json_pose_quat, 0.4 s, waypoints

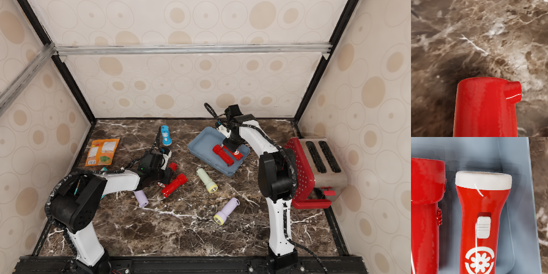R 487 -196 94, 33 -2 -94, 65 -72 24, 50. L 387 107 23, 55 -34 -77, -39 -91 13, 38. Camera -125 -51 885, 64 -1 -77, -2 -100 0
{"right": {"position": [0.487, -0.196, 0.094], "rotation": [0.072, 0.914, 0.368, 0.152], "gripper": 0.050}, "left": {"position": [0.387, 0.107, 0.023], "rotation": [0.125, 0.925, -0.166, 0.317], "gripper": 0.038}}

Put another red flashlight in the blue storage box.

{"right": {"position": [0.448, -0.189, 0.118], "rotation": [0.072, 0.854, 0.504, 0.104], "gripper": 0.061}, "left": {"position": [0.377, 0.109, 0.061], "rotation": [0.125, 0.926, -0.166, 0.315], "gripper": 0.023}}
